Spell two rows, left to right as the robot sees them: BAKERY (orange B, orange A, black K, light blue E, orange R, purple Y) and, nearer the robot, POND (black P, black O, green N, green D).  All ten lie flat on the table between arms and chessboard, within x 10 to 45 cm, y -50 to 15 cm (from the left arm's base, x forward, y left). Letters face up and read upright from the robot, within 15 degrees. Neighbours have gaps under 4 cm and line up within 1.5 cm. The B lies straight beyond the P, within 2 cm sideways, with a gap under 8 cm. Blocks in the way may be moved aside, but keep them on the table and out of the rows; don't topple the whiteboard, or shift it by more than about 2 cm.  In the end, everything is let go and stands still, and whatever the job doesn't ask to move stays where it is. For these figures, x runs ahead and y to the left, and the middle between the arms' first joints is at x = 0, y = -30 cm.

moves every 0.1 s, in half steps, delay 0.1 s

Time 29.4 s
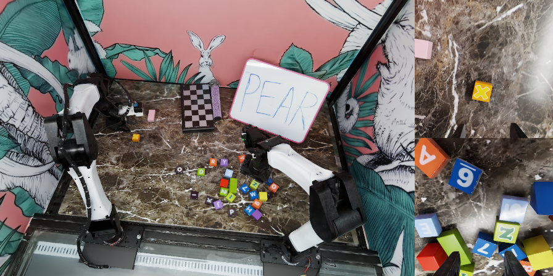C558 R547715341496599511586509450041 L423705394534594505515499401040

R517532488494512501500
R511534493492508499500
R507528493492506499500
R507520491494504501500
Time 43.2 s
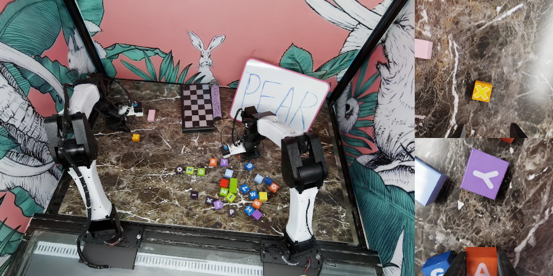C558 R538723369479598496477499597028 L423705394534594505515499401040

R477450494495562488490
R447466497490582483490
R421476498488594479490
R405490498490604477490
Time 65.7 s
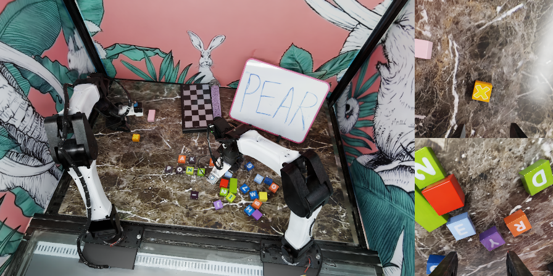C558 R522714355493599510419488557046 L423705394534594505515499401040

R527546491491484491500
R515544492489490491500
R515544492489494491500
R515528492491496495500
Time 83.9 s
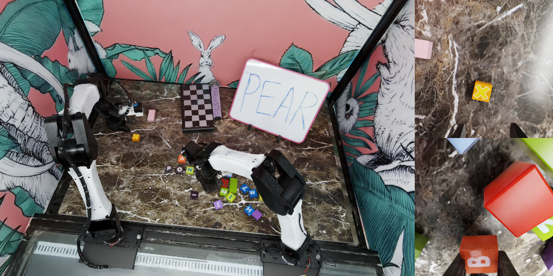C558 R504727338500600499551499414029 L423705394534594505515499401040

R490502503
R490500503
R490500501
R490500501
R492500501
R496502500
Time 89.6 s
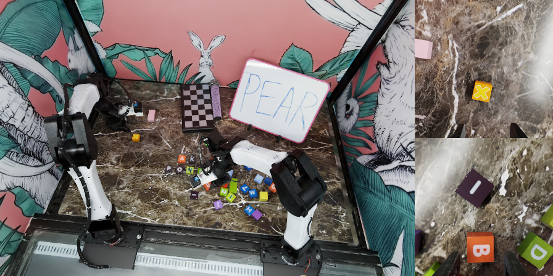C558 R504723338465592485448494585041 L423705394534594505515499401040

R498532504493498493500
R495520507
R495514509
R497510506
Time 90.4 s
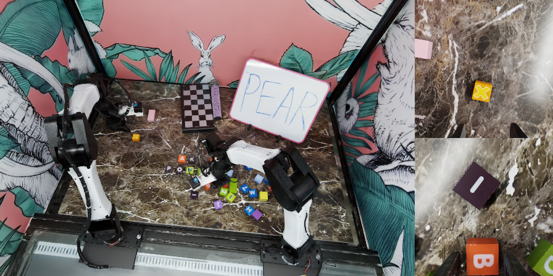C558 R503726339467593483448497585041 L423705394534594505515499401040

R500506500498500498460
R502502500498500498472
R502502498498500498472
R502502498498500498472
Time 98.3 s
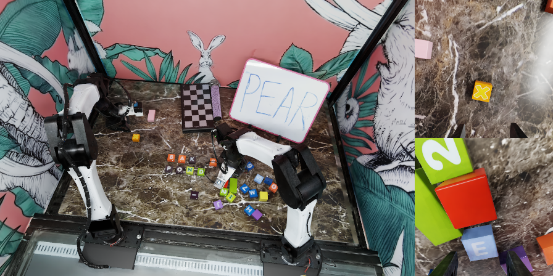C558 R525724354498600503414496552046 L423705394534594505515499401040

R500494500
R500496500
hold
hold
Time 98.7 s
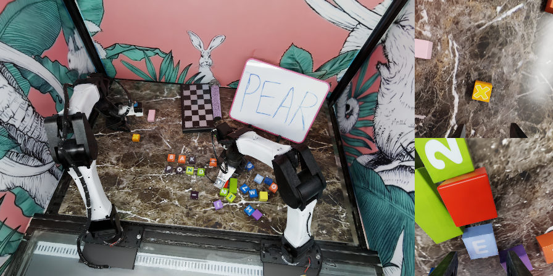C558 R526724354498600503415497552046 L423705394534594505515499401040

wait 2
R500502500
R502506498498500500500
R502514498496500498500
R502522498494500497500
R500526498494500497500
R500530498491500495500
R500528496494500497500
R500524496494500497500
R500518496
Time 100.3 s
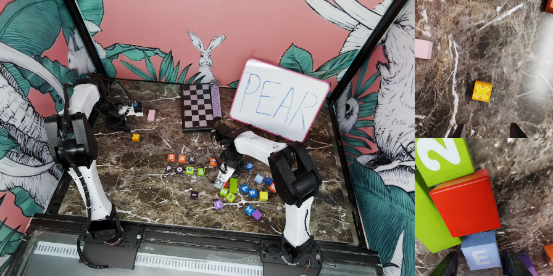C558 R526727354500600500415500552046 L423705394534594505515499401040

hold
hold
hold
R498500500500500500460
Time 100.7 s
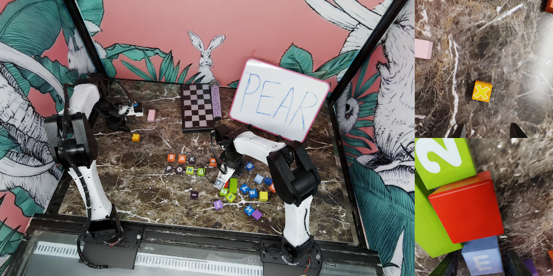C558 R526728353501600499415501552046 L423705394534594505515499401040

R498500500500500500460
R498500500500500500472
R500500498500500500472
R500500498500500500472
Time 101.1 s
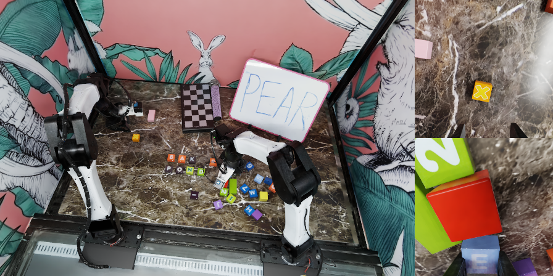C558 R526727354500600500415501552028 L423705394534594505515499401040

R500496498502500502490
R500490500
R500476500506500503490
R500464498509500507490
R500452498513500509490
R502444498515500509490
R502452496513500509490
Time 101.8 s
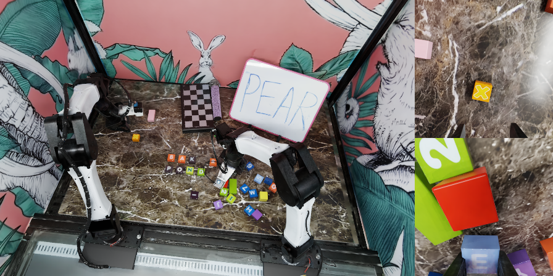C558 R525723354498600504415496552028 L423705394534594505515499401040

R503464494509500507490
R505480491
R503488492
R501490494
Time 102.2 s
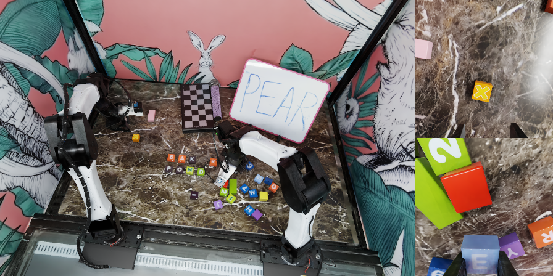C558 R525720354496600507415493552028 L423705394534594505515499401040

R501490494
R500490496
R500492498
hold
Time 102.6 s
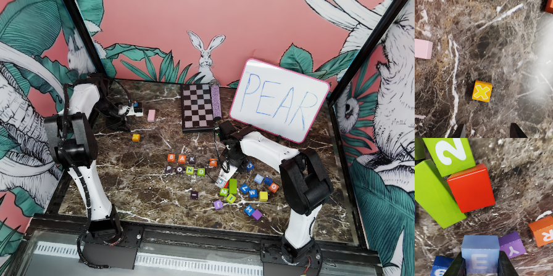C558 R526718353495600508415492552028 L423705394534594505515499401040

hold
hold
hold
R498496500500516500490
R500492498498534502490
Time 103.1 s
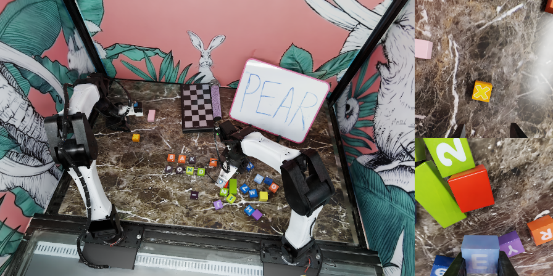C558 R526718353495600508415491552028 L423705394534594505515499401040

R492484501496568504490
R484476504495598509490
R469474511493622511490
R458476518493636511490
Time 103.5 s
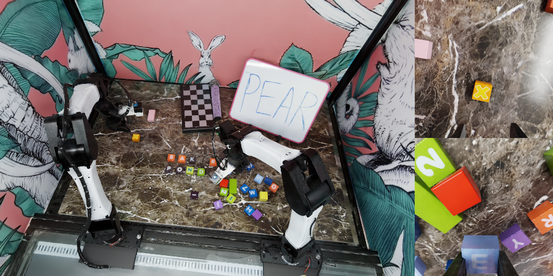C558 R525716354494599508440490580028 L423705394534594505515499401040

R450488519489644509490
R451506517483648508490
R455514515481652506490
R455514513483652506490
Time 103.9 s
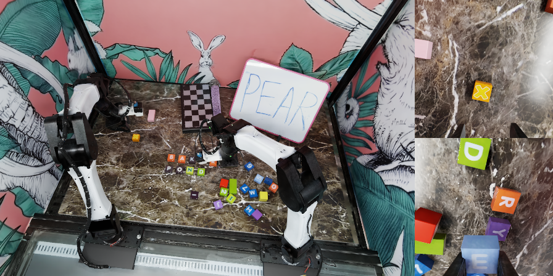C558 R517714358494599509504492600028 L423705394534594505515499401040

R453508515484654506490
R451508515486654505490
R451510517486654505490
R453512517486656505490
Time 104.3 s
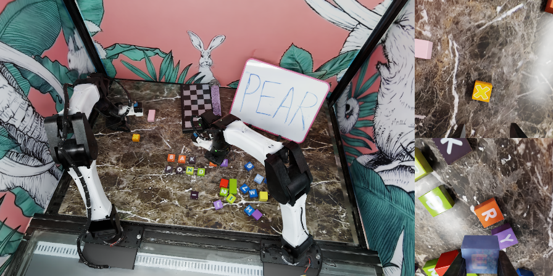C558 R510713362494600507568499573028 L423705394534594505515499401040

R453512517488650505490
R452512519491642507490
R453518517492614505490
R458524518492590503490
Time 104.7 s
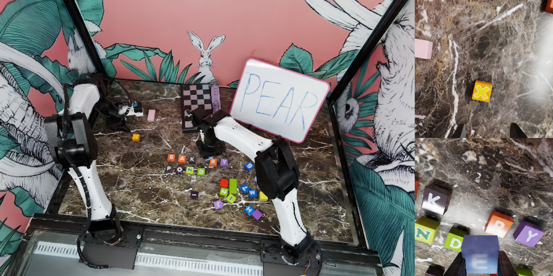C558 R502713365494600507599505516028 L423705394534594505515499401040

R469540513492558497490
R481556508491536493490
R490564503491518489490
R492566501491510489490
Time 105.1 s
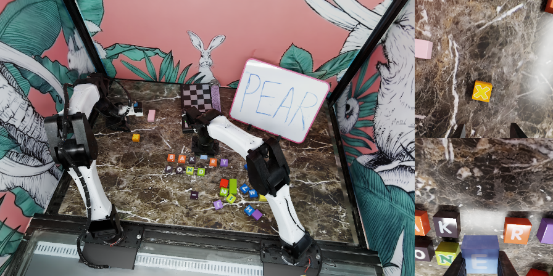C558 R499719366495600503600505493028 L423705394534594505515499401040

R492556503493506491490
R492546503495504492490
R492532503497504494490
R492524505
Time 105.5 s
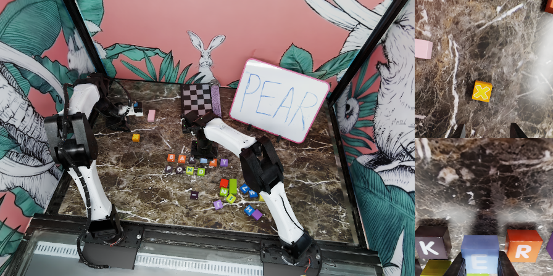C558 R499725366498600499600502491028 L423705394534594505515499401040

R492518503
R492516505
R492516505
R492516503
R496516500
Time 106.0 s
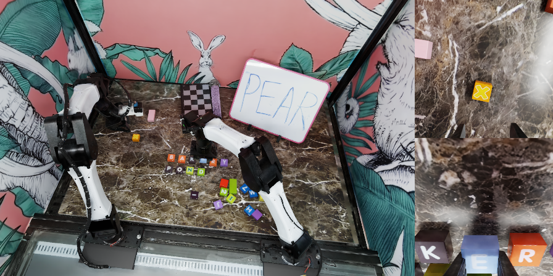C558 R498726367498600499600502490028 L423705394534594505515499401040

R500512498
R500504502
R503498506
R502498504
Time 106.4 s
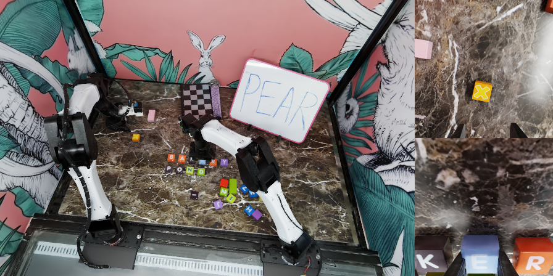C558 R498727366499600499599501490028 L423705394534594505515499401040

hold
hold
hold
hold
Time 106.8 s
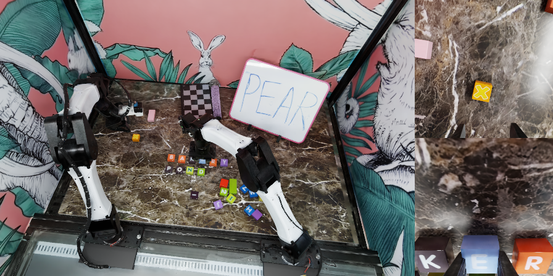C558 R498727367500600500599500490028 L423705394534594505515499401040

R502492498500500500514
R502484498502498502509
R502460500506498503508
R502440500509498507500
R504412502515498510500
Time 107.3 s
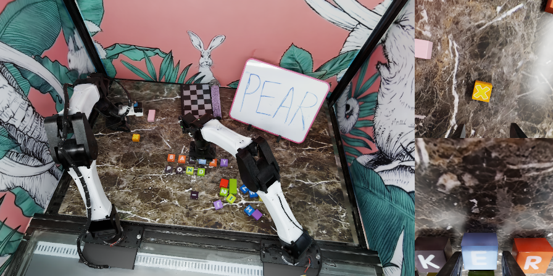C558 R498727367500600500599500490037 L423705394534594505515499401040

R508388503522496514500
R528376499526494513500
R548378497527494511500
R573400490527494505500
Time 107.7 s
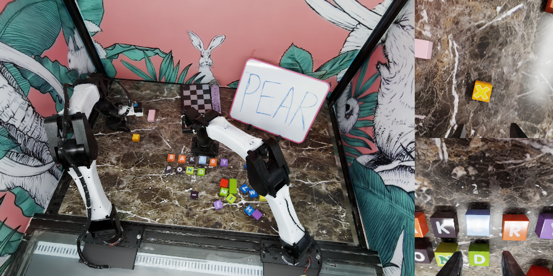C558 R501712364496600508600505492037 L423705394534594505515499401040

R591418489526496501500
R605454489520498496500
R605478489515498492500
R590496491509500493500
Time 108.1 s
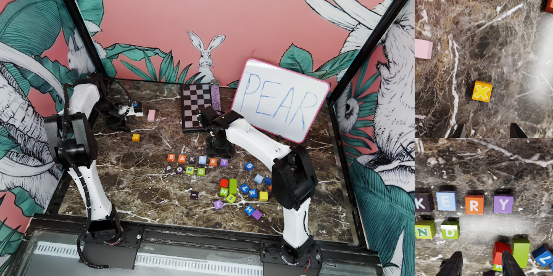C558 R517704359499599514600502491037 L423705394534594505515499401040

R577504488507500493500
R550498495508500497500
R530490501508498501500
R511482509511498505500
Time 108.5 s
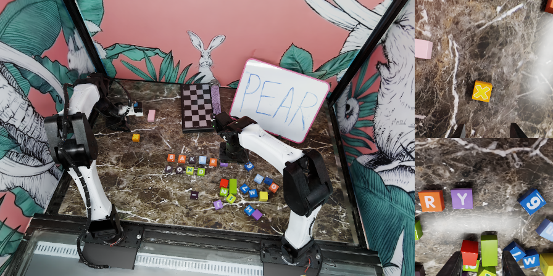C558 R527708356505599512599497490037 L423705394534594505515499401040

R507482511511498505500
R507482509509498505500
R507482509509498505500
R507482509509498505500
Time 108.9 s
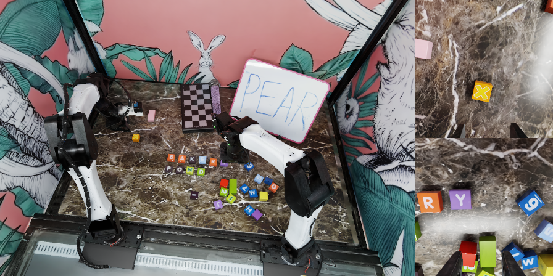C558 R527708356504599512599497490037 L423705394534594505515499401040

R505482508509498505500
R503484508508498503500
R501490506
hold
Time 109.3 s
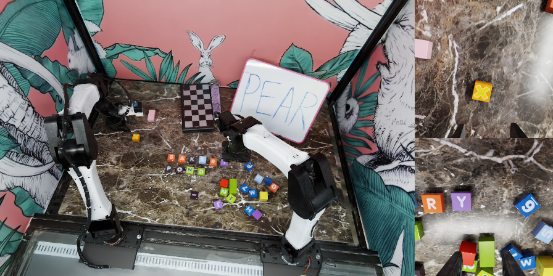C558 R528705357502599516600499491037 L423705394534594505515499401040

R500504500
hold
hold
hold
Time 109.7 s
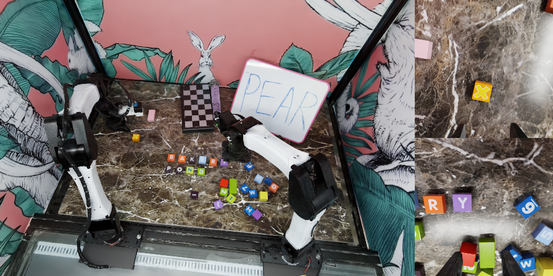C558 R528705357502599517600499491037 L423705394534594505515499401040

hold
hold
hold
hold
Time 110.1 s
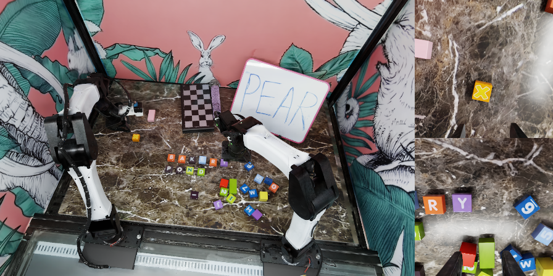C558 R528705358502599517600499491037 L423705394534594505515499401040

hold
hold
hold
hold
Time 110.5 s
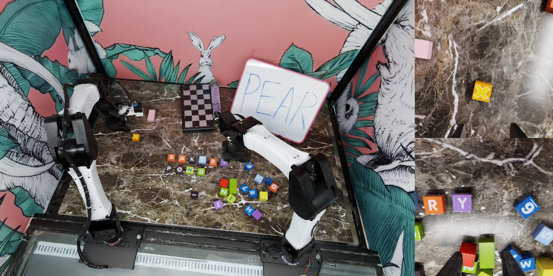C558 R528705358502599517600499491037 L423705394534594505515499401040

hold
hold
hold
hold
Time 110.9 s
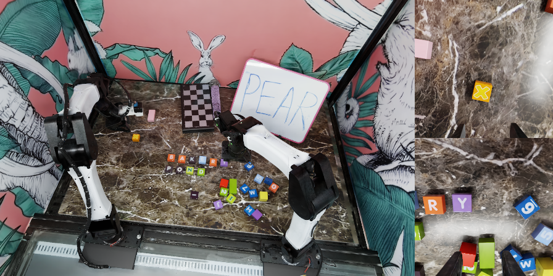C558 R528705358502599517600499491037 L423705394534594505515499401040

done
